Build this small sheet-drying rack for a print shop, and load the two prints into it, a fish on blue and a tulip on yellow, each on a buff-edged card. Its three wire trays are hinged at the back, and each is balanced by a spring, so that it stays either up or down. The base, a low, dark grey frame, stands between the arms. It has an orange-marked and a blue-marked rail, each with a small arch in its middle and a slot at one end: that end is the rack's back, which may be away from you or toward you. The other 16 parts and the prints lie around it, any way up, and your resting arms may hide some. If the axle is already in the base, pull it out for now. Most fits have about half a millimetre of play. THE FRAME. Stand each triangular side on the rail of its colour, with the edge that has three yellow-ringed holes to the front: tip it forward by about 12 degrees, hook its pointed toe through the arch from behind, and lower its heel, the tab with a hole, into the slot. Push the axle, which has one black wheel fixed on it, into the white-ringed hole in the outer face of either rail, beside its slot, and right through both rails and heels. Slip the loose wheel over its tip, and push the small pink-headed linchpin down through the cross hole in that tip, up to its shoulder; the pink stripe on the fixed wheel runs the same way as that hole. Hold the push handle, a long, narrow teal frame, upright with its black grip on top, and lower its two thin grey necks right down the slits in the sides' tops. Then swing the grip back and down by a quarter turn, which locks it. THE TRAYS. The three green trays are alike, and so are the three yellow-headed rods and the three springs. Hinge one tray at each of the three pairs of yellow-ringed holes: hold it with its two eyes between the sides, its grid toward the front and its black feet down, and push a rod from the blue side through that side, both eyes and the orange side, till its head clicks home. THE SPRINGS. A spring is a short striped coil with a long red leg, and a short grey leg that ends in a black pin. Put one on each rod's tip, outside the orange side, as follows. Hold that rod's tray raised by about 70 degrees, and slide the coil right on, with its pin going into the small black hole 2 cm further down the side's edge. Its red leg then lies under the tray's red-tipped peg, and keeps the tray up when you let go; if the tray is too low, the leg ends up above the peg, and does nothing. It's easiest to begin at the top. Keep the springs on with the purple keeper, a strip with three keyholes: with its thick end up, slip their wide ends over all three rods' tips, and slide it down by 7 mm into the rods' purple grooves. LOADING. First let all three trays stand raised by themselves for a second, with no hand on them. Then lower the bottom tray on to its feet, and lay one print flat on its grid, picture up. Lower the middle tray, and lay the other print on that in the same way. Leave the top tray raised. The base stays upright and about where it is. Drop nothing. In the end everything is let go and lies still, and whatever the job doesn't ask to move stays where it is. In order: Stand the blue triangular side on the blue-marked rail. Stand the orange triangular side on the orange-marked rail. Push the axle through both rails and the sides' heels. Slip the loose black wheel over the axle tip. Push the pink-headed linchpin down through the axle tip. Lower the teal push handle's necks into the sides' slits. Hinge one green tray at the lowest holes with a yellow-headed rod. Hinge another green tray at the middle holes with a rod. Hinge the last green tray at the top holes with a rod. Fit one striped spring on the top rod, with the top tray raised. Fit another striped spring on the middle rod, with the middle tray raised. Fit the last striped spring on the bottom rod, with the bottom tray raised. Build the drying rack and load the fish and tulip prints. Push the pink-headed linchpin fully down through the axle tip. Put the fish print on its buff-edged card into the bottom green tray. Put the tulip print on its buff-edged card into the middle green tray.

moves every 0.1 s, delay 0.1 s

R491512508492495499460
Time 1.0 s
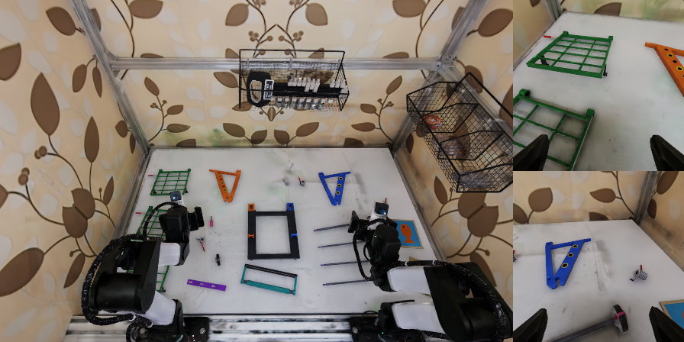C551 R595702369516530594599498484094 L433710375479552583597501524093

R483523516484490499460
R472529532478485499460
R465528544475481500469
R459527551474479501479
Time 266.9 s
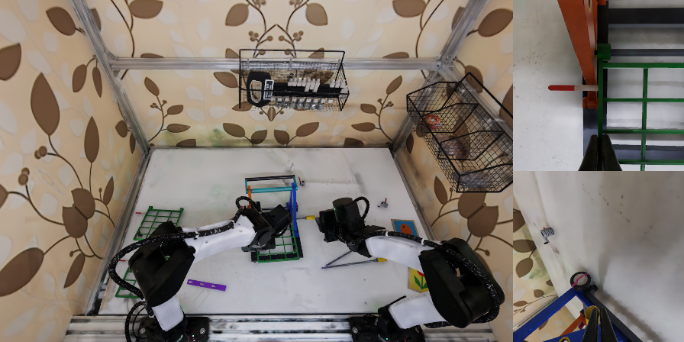C551 R553711369466570563509569428001 L500709346495594533599502510004

R480495504500498503500
R480495503500498504500
R478495503501497504500
R476494503501497505500
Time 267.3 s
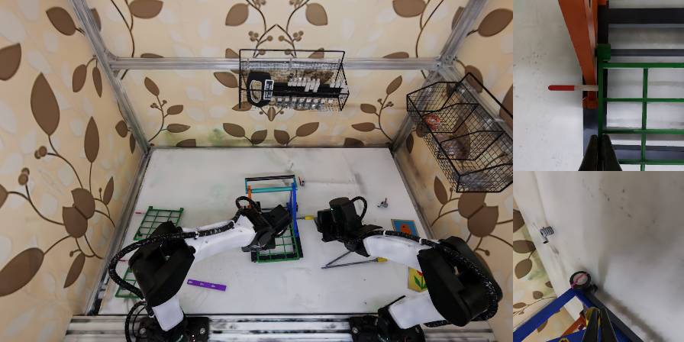C551 R552711369469571563508569428001 L500709346495594533599502510004

R477494503501496505500
R475494503501496505500
R500500500500500500500
R500500500 L500500500
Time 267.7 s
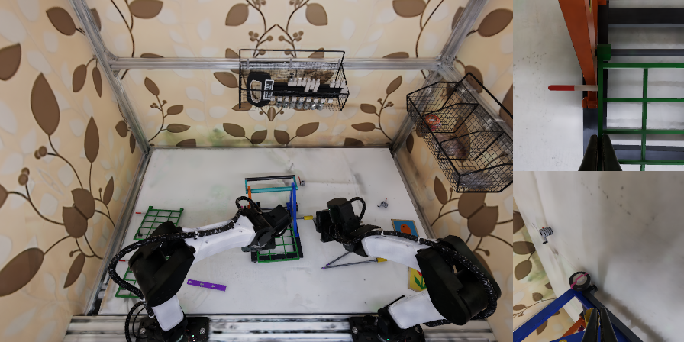C551 R551712369470571564508569428001 L500709346495594533599502510004

hold
R497500499
R497500499
R497500499
R497497500501496505500
R497494502502493508500
R497491503503491511500
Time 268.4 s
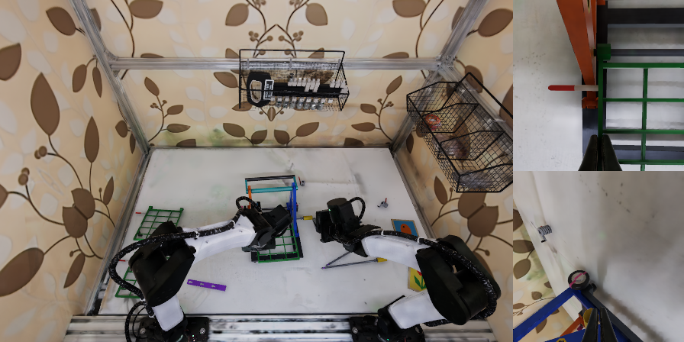C551 R552712369466571562508568427001 L500709346495594533600502510004

R495488505505491511500
R493490504504495507500
R493493503503498503500
R492494503503500501500
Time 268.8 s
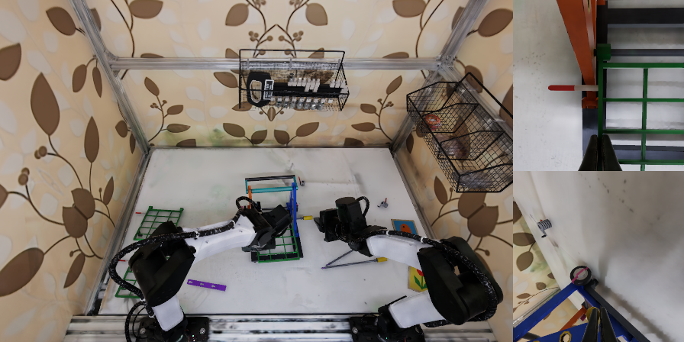C551 R552711369459568561507569428001 L500709346495594533600502510004

R490495503
R490495503
R490495504502501501500
R489495505502501502500
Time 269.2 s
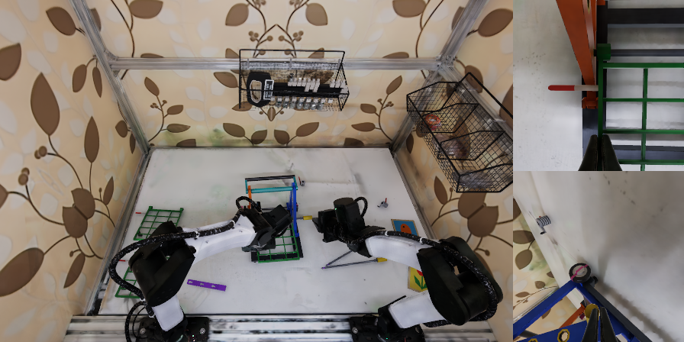C551 R550711369459568561508569428001 L500709346495594533600502510004

R488494505502501502500
R486494505502501502500
R485494506502501502500
R484494506502500503500
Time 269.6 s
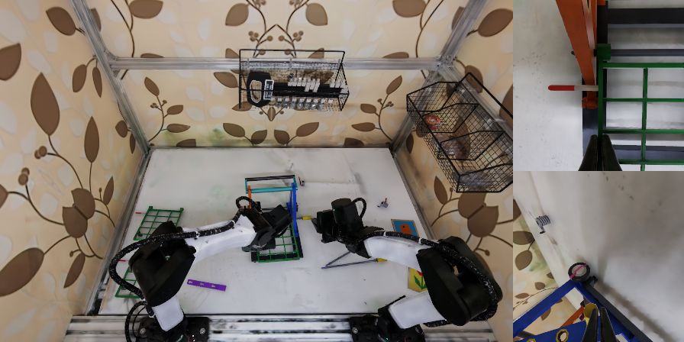C551 R550711368461568562507569428001 L500709346495594533600502510004

R482494506502499503500
R479493506502498503500
R478492506502498504500
R478491507503498504500
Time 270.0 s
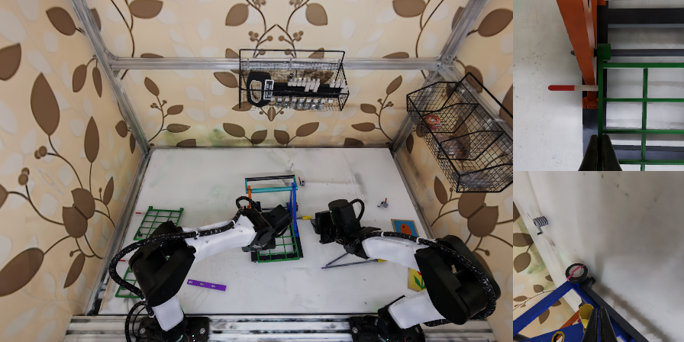C551 R547712367460569561508569428001 L500709346495594533599502510004

R484491508503500504500
R488492509503500503500
R491492509503501503500
R492492509503501502500
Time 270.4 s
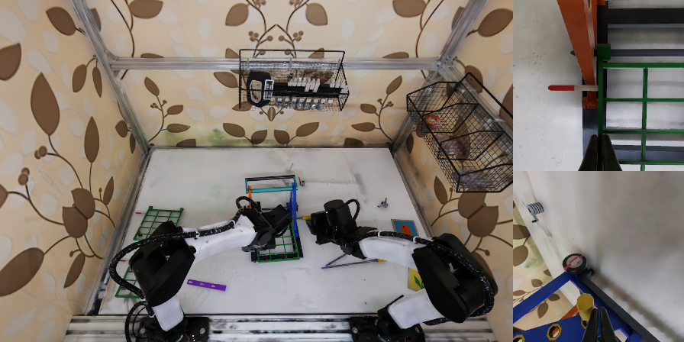C551 R545712367459569560509569428001 L500709346495594533599502510004

R492492509503501502500
R492492509503501502500
R494492509503501502500
R496491509503501502500
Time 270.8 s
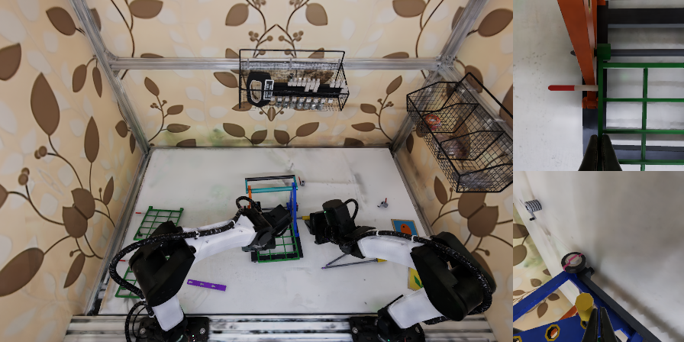C551 R543712367459569559508568427001 L500709346495594533599502510004

R498491508504501502500
R498491508504501502500
R498491507504501501500
R498491507504501501500
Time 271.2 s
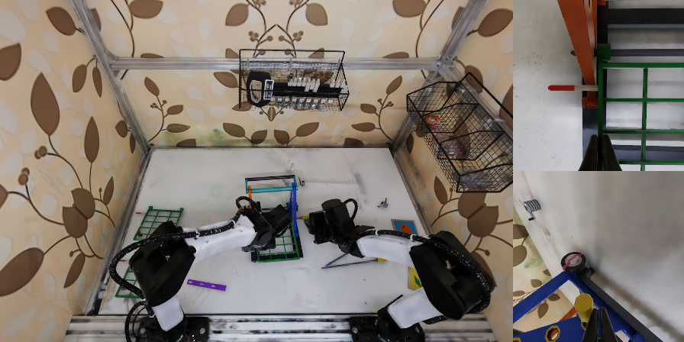C551 R543712368459569560508568427001 L500709346495594533599502510003

R499492507504500501500
R498493506503500501500
R498493506503500501500
R501493504503499501507
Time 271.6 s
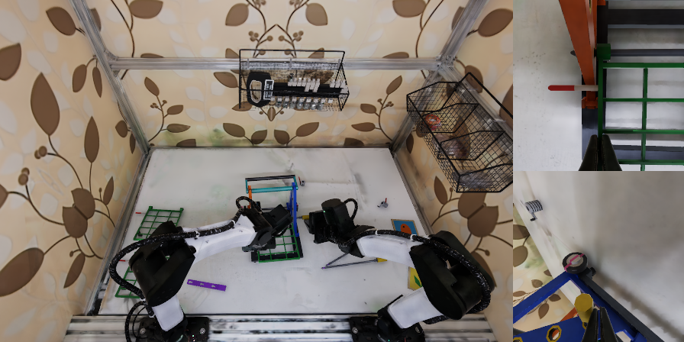C551 R543712368459569560507568427002 L500709346495594533599501511003

R504494503503499501507
R508495502503498501505
R512495502503497501500
R516495502503498501500
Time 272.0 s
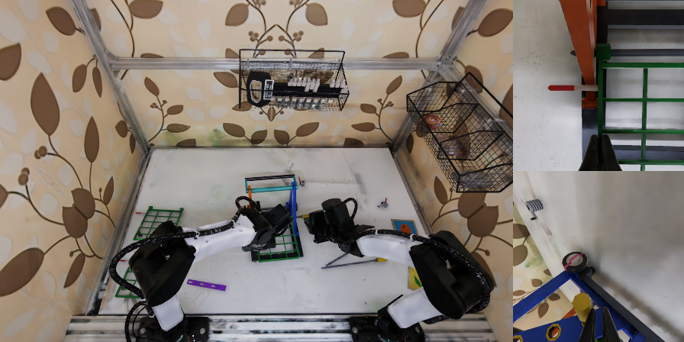C551 R543711368457568559509568427005 L500709346496594533599501511003

R521495502503499501500
R523495503504501500500
R524496505504503500500
R517497505504503499500
